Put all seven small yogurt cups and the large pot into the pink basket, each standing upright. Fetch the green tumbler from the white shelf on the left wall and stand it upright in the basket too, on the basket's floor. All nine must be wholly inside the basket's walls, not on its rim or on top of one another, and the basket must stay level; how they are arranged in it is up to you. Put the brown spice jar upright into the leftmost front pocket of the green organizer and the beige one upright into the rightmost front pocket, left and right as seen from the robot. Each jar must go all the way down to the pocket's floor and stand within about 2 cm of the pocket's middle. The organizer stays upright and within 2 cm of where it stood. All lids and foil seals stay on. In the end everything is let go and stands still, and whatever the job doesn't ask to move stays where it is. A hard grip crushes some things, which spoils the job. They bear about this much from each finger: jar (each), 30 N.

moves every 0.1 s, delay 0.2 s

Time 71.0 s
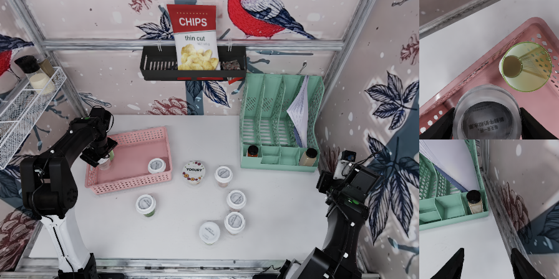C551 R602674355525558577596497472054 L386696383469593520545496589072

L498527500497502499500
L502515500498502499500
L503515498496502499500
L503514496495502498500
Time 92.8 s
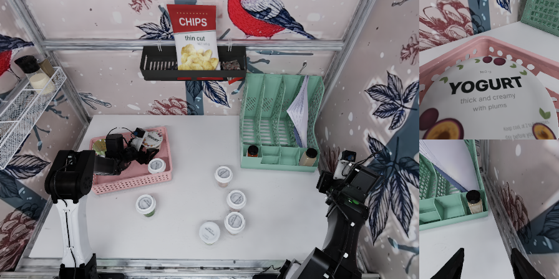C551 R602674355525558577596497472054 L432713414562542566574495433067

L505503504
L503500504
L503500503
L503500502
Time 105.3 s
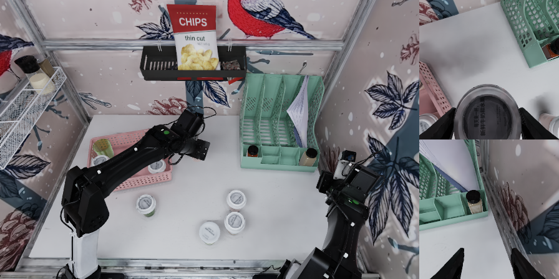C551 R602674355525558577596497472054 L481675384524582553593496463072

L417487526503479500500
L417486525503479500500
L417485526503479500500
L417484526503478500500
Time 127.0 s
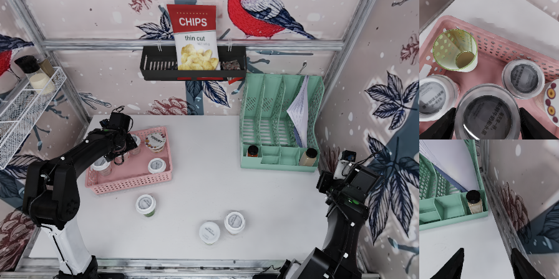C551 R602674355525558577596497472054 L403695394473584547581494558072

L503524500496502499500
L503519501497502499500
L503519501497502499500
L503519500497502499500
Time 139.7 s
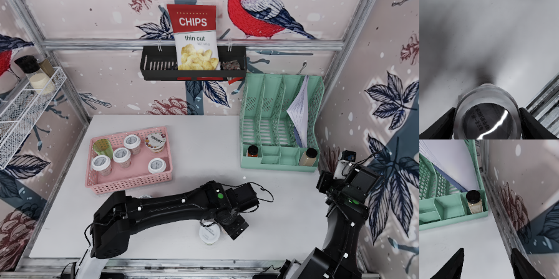C551 R602674355525558577596497472054 L515696323521597515565498424073

L457444521505483495500
L446456529505483495500
L430470538505482496500
L423479540505482497500
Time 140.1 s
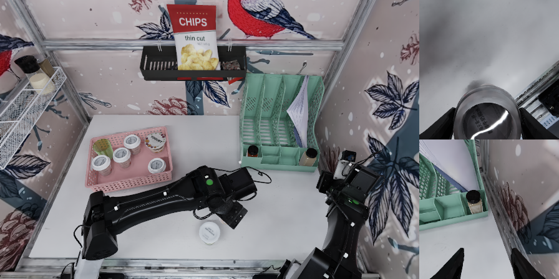C551 R602674355525558577596497472054 L509678326523595521575496434073

L422484539505483498500
L425485538505484498500
L427485538506485498500
L427486537505487498500
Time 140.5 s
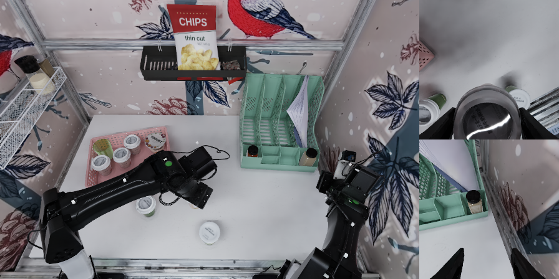C551 R602674355525558577596497472054 L482675337517595525588497452073

L426486536505487498500
L427487535505488498500
L428488535505489498500
L429489535504489498500
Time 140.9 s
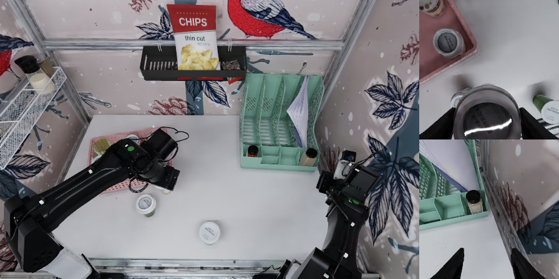C551 R602674355525558577596497472054 L455674349511595529596497472073

L429488536505489498500
L428488536505488499500
L434490538506488499500
L439492541508488499500
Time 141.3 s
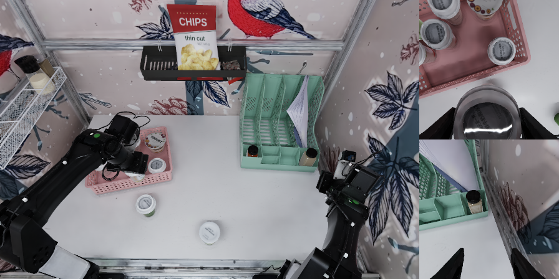C551 R602674355525558577596497472054 L428674360505595531600497492073

L453503542509492499500
L463512540510494500500
L478526531509498500500
L487539522507501500500
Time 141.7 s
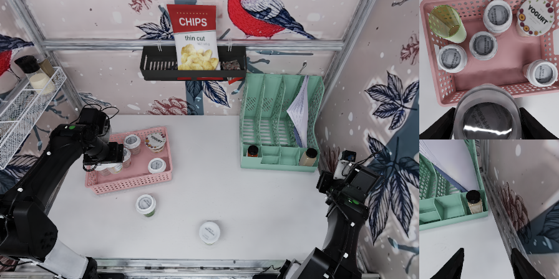C551 R602674355525558577596497472054 L407676370499594534599497510073

L494540513503502500500
L497534510502502500500
L499519510503502500500
L499510507502502500500
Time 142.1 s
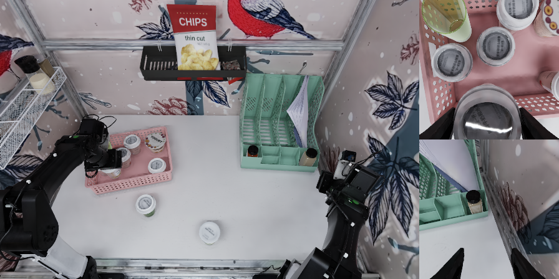C551 R602674355525558577596497472054 L402690371499594533599497512073

L499502508503501500500
L499499508503501500500
L499499508
L499498507
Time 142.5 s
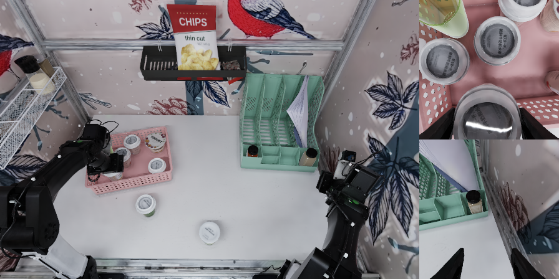C551 R602674355525558577596497472054 L402695371499594533599497512073

L499497507
L499497507
L499498506
L499498505
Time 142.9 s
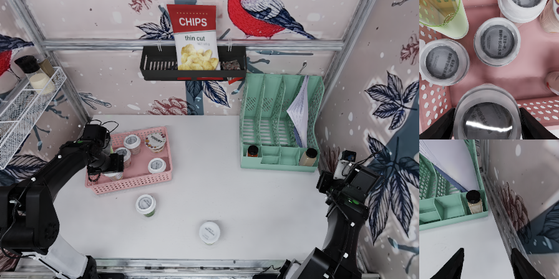C551 R602674355525558577596497472054 L402695371499594534599497512073

L500497504
L500496504
L500496503
L500496503
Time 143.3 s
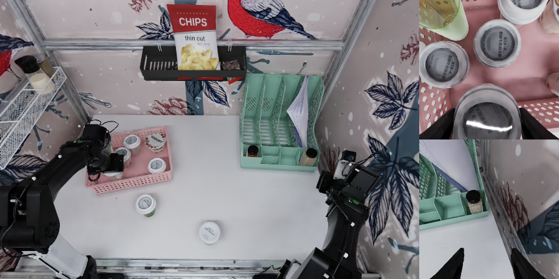C551 R602674355525558577596497472054 L402695372499594534599497511073

L500497502
hold
hold
hold
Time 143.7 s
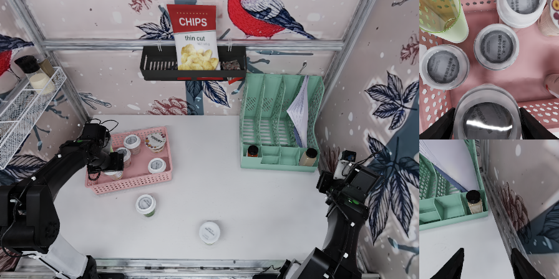C551 R602674355525558577596497472054 L402694373500594535599496511073

hold
L497506502502501501500
L493512505504501501500
L489523501504501501500
L488534494501500500500
L492534490498500500500
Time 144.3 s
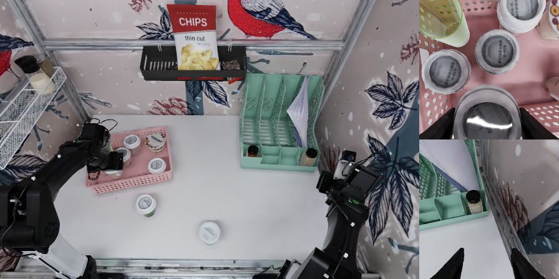C551 R602674355525558577596497472054 L401695374499593538599497510073

L497528490497500500500
L501517494
L502510496
L501506497
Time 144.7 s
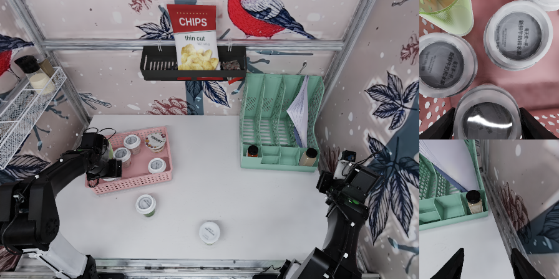C551 R602674355525558577596497472054 L398704371499593536599497511073

L501506496
L501507495
L502507494
L501506495
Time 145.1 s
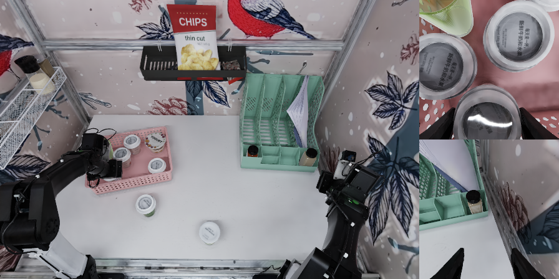C551 R602674355525558577596497472054 L398704372499593537599497511073

L501504496
L501503497
L501502497
L501502497
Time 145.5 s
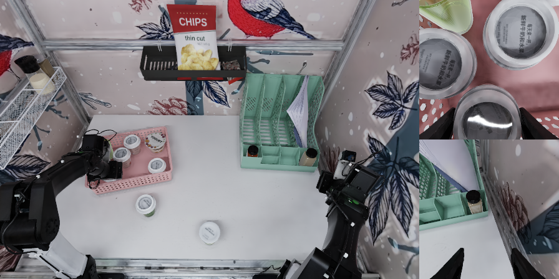C551 R602674355525558577596497472054 L398705371499593536599497511073

L500502497
L500502497
L500502497
L501502497
L500502497498500499514
L500502497498500499506
L500502497
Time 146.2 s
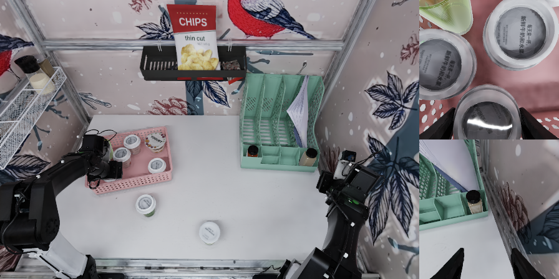C551 R602674355525558577596497472054 L398705371499593537599497511074

hold
hold
hold
hold
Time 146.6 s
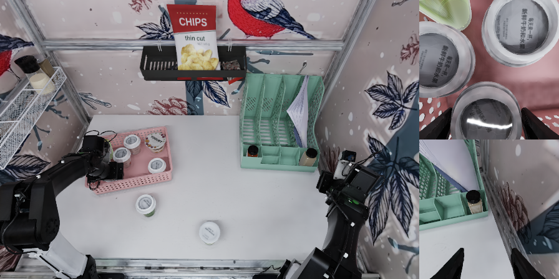C551 R602674355525558577596497472054 L398706370499594535599496511079

L500498502
L499498502
L500493496498500500500
L500488490495500500500
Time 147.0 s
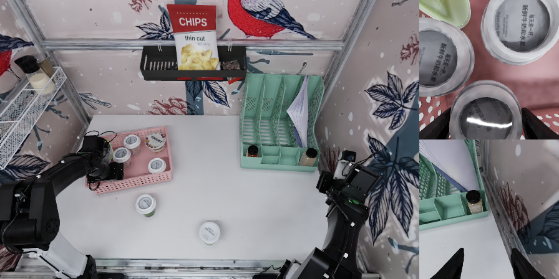C551 R602674355525558577596497472054 L398706370500594534599496511079

L500473488495500500500
L500459489496500500500
L504449493500500500500
L508445495504501501500
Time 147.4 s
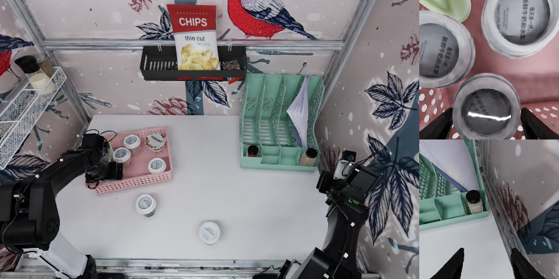C551 R602674355525558577596497472054 L398704368500596529599497511079

L520457489505506501500
L531470484504510500500
L547482475503515500500
L557490467502518500500
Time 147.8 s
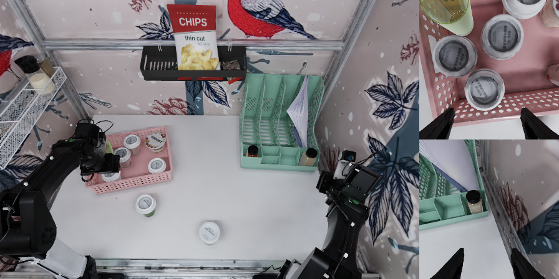C551 R602674355525558577596497472054 L401690367501595532600497508079

L566495459501520500500
L569495458501520500500
L569495459502520500500
L567495459502519500500
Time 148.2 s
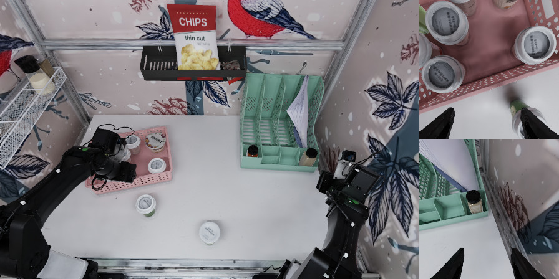C551 R602674355525558577596497472054 L421687358509594532599496485079

L566496459502519501500
L565496460502518501500
L565496461502518500500
L565495463503518500500
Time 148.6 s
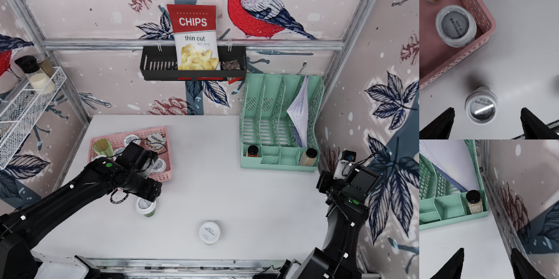C551 R602674355525558577596497472054 L447687344519594528590495457079

L567495466503519500500
L570494467503520500500
L569493469503519498500
L567493471504519497500
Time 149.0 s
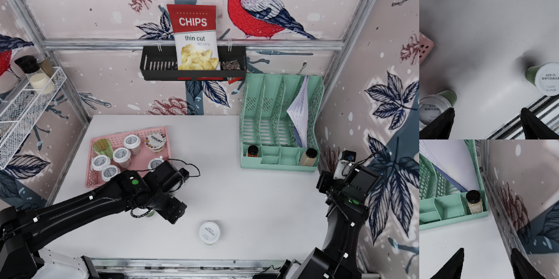C551 R602674355525558577596497472054 L470687330525594522575495434079

L558500478504516496500
L553505483504514496500
L537513491504508497500
L526516495503503497500
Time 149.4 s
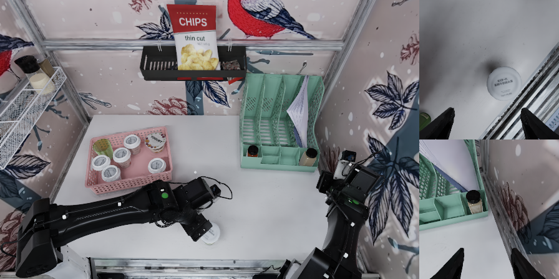C551 R602674355525558577596497472054 L490688319529594516559495419079

L513512499503501497500
L505511500502500499500
L501508499
L501505500
